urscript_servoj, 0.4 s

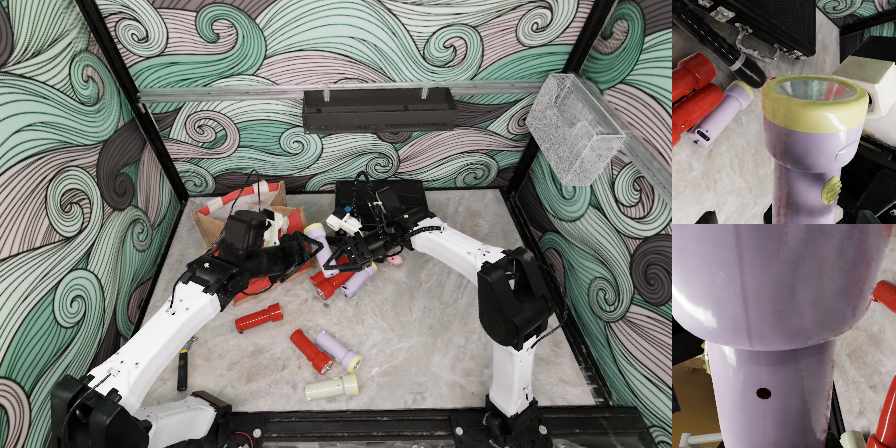R joints 30 112 88 -35 -76 13, 281 52 227, -38 90 -21, 38 -5 -92, 37. L joints -24 68 60 -27 23 -53, 299 96 251, 52 -66 -54, 1 -62 78, 65. Camera -161 25 879, 66 2 -75, -1 -100 -3
servoj([0.5277, 1.9462, 1.5416, -0.6180, -1.3334, 0.2344]) # right
rq_move(152) # right
servoj([-0.4254, 1.1945, 1.0420, -0.4786, 0.4012, -0.9174]) # left
rq_move(77) # left

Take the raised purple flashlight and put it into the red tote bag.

servoj([0.5277, 1.9462, 1.5416, -0.6151, -1.3334, 0.2368]) # right
rq_move(206) # right
servoj([-0.4471, 1.2655, 1.0574, -0.3734, 0.4023, -0.9180]) # left
rq_move(73) # left
